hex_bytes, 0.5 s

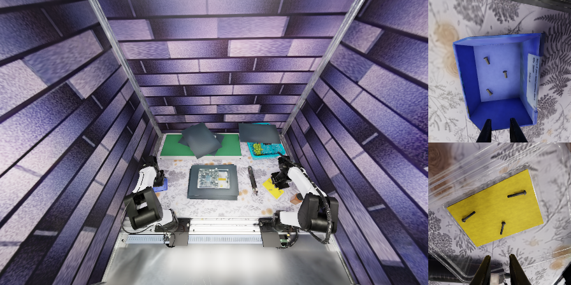R 383 837 308, 0 100 0, 21 0 -98, 21. L -372 839 334, -12 99 9, -14 -11 98, 20. Camera 920, -1 78 63, 100 2 0

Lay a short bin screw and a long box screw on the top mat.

800800800800800800C5F81F82183C82C8437BBCBC
